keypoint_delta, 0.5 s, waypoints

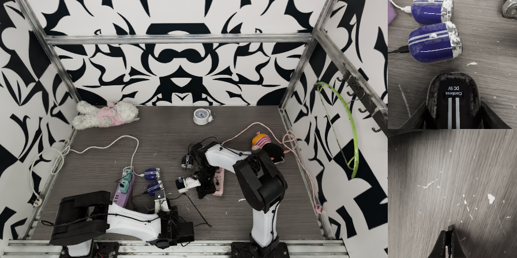R 30 868 343, -18 94 -30, -23 25 94, 9. L -119 875 287, -13 68 72, 98 -1 18, 57. Camera 891, 0 78 63, 100 0 0

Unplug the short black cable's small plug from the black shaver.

R500500500504496484497504516 L496483499541496506480508495
